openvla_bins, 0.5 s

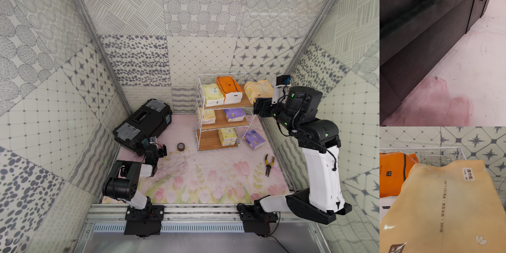R 308 -109 577, -5 -53 84, 100 -4 3, 78. L -224 139 955, -7 -38 92, 100 -9 4, 93. Camera 892, 1 -63 -77

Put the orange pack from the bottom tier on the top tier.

127 105 155 126 131 131 103 128 128 128 128 128 128 255
